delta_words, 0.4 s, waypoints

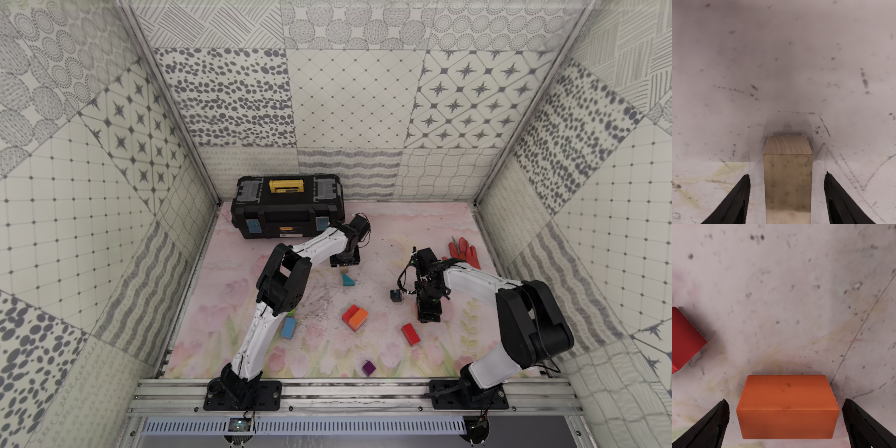R 288 873 357, 0 100 0, 10 0 99, 82. L 32 872 531, -1 97 25, 99 -1 10, 53. Camera 903, 0 78 63, 100 -1 0

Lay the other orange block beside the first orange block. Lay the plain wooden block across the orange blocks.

R left 1 down 4 away 1 cw 1 open 1 L down 8 near 1 tipnear 1 close 1
